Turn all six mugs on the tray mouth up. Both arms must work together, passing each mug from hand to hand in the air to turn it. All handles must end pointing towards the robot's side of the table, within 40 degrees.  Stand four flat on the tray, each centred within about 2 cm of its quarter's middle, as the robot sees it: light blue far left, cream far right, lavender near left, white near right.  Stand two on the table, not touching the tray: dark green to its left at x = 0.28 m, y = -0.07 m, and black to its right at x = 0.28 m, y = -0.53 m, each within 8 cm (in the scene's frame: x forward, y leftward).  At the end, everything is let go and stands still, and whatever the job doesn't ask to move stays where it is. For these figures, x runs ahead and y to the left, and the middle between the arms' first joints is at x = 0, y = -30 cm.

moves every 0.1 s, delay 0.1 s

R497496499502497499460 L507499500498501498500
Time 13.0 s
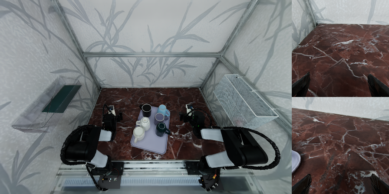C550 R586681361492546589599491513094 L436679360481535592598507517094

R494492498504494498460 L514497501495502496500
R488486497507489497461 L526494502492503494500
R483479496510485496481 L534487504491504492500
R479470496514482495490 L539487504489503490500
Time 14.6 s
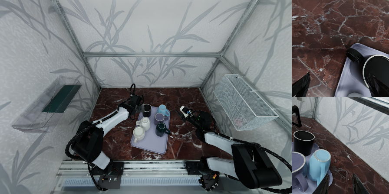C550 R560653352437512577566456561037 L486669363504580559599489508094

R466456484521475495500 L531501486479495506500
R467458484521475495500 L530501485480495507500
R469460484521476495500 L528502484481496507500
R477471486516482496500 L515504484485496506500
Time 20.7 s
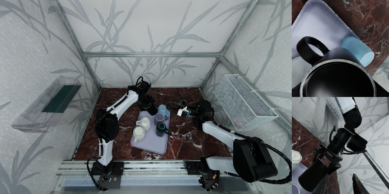C550 R538628341404495527520419555037 L512662358544589512579456542080

L522442488497493465490
L521441488496494465490
L520440488495494464490
L518440488495495464490
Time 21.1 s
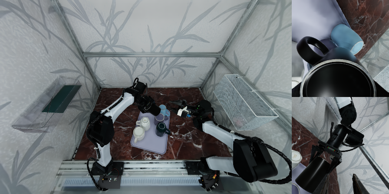C550 R538628341404495527520419555037 L515657354562578508562444555080

L515440486493496465490
L514439486493497465490
L511439485491499466490
L508440483490500468490
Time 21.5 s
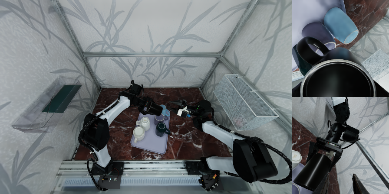C550 R538628341404495527520419555037 L516653350578562505543442569080

L507444486494502474490
L505447485495503477490
L504450484495504479490
L501454483495504480490
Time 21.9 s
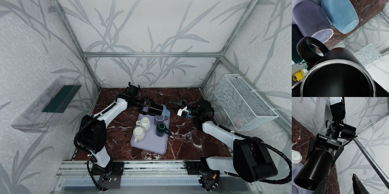C550 R538628341404495527520419555037 L517649348587550501530447579080

L501456484496504482490
L500458485498504483490
L500458485500504484490
L499459484500504485490
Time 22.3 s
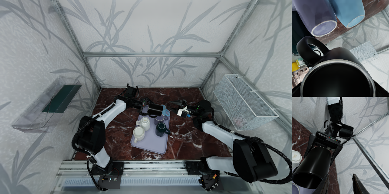C550 R538628341404495527520419555037 L516648345590543497525454585080

L499460484501505486490
L500460487503505487490
L501461489505505488490
L502462491506505489490
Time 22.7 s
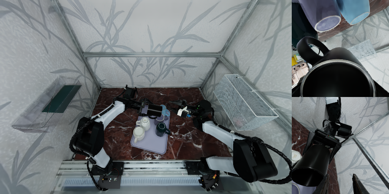C550 R538628341404495527520419555037 L515647344592539496522458588080

L502462491506505489490
L502463491506505489490
L502463491507505489490
L502466492506504491490
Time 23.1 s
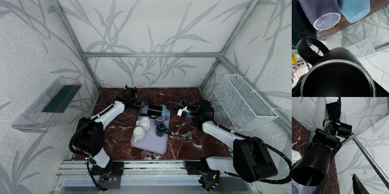C550 R538628341404495527520419555037 L515645343593537495522457587080

L502476493504504493490
L501489496501503496490
L501498499
hold
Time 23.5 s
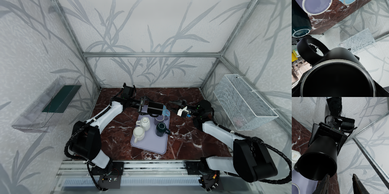C550 R538628341404495527520419555037 L515637341595530494521451584080

L500502502
L500502502
L500502502
L500502502
L500502502
L500502502
L500502502
L500502502
L500503501
